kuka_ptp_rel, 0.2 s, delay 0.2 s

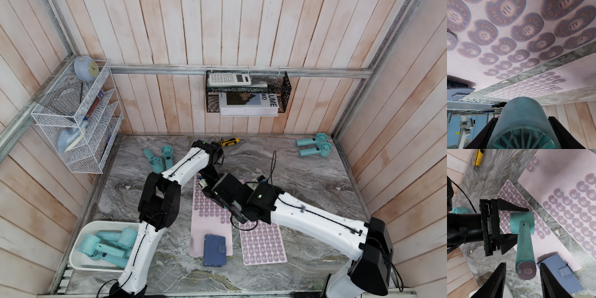R joints 57 95 83 -52 22 97, 272 -11 189, 52 13 -84, -59 -66 -47, 42. L joints -28 139 122 -82 39 -72, 338 6 79, -40 -49 -77, 75 -66 3, 53. Camera -93 48 896, 64 -3 -76, -2 -100 3

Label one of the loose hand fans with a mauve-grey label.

R: PTP_REL {A1 -0.30, A2 -3.32, A3 -2.99, A4 2.72, A5 -0.55, A6 -0.15}
R: GRIP(57.4)
L: PTP_REL {A1 -0.03, A2 -0.12, A3 -0.21, A4 0.09, A5 -0.02, A6 -0.03}
L: GRIP(12.2)
